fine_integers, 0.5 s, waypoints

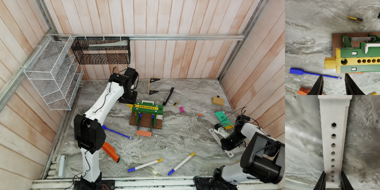R 189 -418 14, 0 1 -100, 41 -91 -1, 24. L 396 134 188, 26 -5 -96, -19 -98 1, 37. Camera -123 71 887, 63 -2 -78, -2 -100 0
18919,-41800,1422,-30653,-6544,-51,2440,39597,13363,18786,30702,-2895,4134,3659

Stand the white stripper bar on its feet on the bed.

19009,-41862,4097,-30657,-6448,11,0,39599,13362,18789,30745,-2786,4195,3632
